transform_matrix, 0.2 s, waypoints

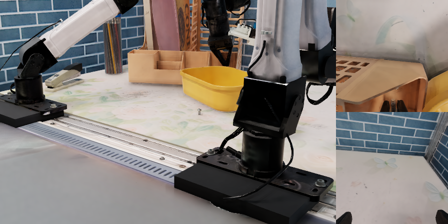R 367 -331 123, 98 -11 -19, -8 -99 15, 94. L 511 73 73, 28 -7 -96, -86 -46 -22, 7. Camera -539 -562 296, 74 60 -30, 63 -78 0
right matrix: 0.198 -0.079 0.977 0.367 0.132 -0.986 -0.106 -0.331 0.971 0.150 -0.185 0.123; gripper: 0.094
left matrix: 0.423 -0.863 0.277 0.511 -0.887 -0.457 -0.071 0.073 0.187 -0.215 -0.958 0.073; gripper: 0.007

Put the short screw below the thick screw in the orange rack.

right matrix: 0.198 -0.080 0.977 0.367 0.132 -0.985 -0.107 -0.331 0.971 0.150 -0.184 0.123
left matrix: 0.431 -0.859 0.275 0.515 -0.888 -0.458 -0.038 0.077 0.159 -0.228 -0.961 0.049; gripper: 0.000
